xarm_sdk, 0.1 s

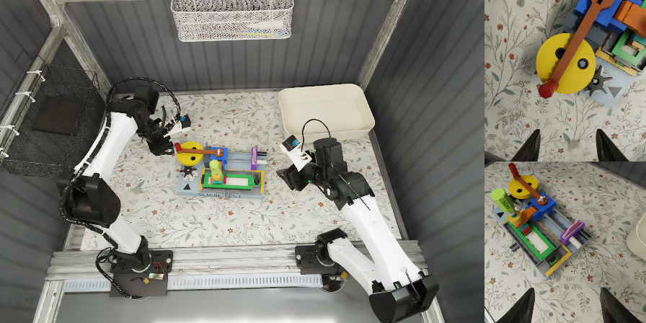R 225 -176 219, 57 52 -64, 67 -74 0, 64. L 339 209 187, 17 -19 -97, -91 -40 -9, 49. Camera -182 -48 959, 50 1 -86, -3 -100 -3
right.set_servo_cartesian([224.9, -176.1, 219.5, -179.7, -50.5, 41.8])
right.set_gripper_position(588)
left.set_servo_cartesian([339.1, 208.5, 187.3, -175.0, -14.3, -67.9])
left.set_gripper_position(451)

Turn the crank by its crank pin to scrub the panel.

right.set_servo_cartesian([224.8, -176.1, 219.3, -179.8, -50.3, 41.7])
right.set_gripper_position(594)
left.set_servo_cartesian([274.5, 218.4, 194.1, -176.9, -20.9, -49.7])
left.set_gripper_position(457)
